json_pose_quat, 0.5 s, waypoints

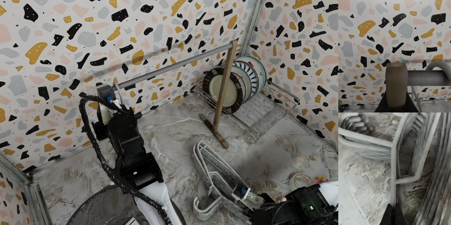R 174 -8 85, 46 14 -88, 32 -95 2, 6. L 568 249 416, 100 -7 -1, -7 -100 -1, 17. Camera 134 338 870, 52 -37 -77, -56 -83 1
{"right": {"position": [0.174, -0.008, 0.085], "rotation": [0.031, -0.955, -0.161, -0.248], "gripper": 0.006}, "left": {"position": [0.568, 0.249, 0.416], "rotation": [0.023, 0.710, -0.028, 0.703], "gripper": 0.017}}

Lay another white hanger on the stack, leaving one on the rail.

{"right": {"position": [0.174, -0.008, 0.087], "rotation": [0.034, -0.954, -0.161, -0.250], "gripper": 0.000}, "left": {"gripper": 0.000}}
